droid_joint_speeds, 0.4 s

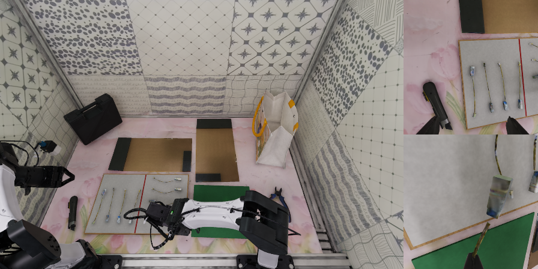R joints 74 100 64 -47 24 -12, 157 -11 68, 41 -1 -91, 91 -11 41, 1. L joints 39 76 76 -79 27 40, 236 400 229, 42 -25 -87, -11 -97 22, 63. Camera -116 -79 896, 63 0 -77, 0 -100 0

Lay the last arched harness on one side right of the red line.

[0.35, 0.44, 0.22, 0.18, 0.58, -0.04, 1.00, 0.00, 0.00, 0.00, 0.00, 0.00, 0.00, 0.34]
